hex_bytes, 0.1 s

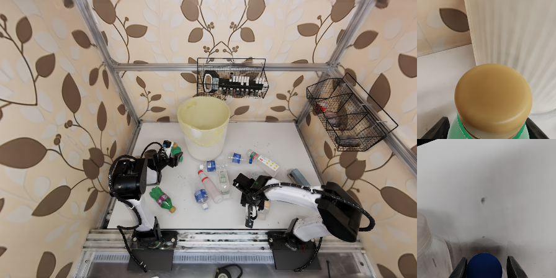R 196 858 281, 3 100 8, -96 0 28, 36. L -191 799 559, 49 29 82, 86 -1 -50, 70. Camera 891, -1 78 63, 100 1 0

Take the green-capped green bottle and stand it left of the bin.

8097DA793829815811CAC7F08167A57ED7C77DE000
